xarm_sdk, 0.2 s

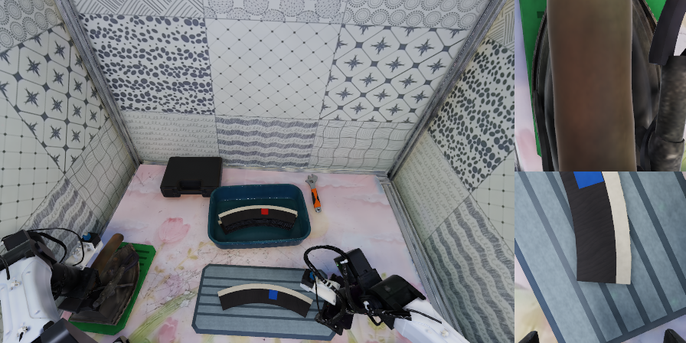R 159 -172 90, 14 36 -92, 91 -42 -2, 79. L 167 449 129, 23 -3 -97, -8 -100 1, 33. Camera -55 14 820, 69 1 -72, 4 -100 2
right.set_servo_cartesian([159.0, -172.3, 90.1, -178.6, -22.8, 64.4])
right.set_gripper_position(714)
left.set_servo_cartesian([167.4, 448.8, 129.3, 179.5, -13.1, -4.5])
left.set_gripper_position(298)

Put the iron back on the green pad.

right.set_servo_cartesian([161.7, -171.4, 91.0, -179.6, -23.4, 64.8])
left.set_servo_cartesian([157.9, 440.9, 92.1, 173.7, -8.7, -2.0])
left.set_gripper_position(0)
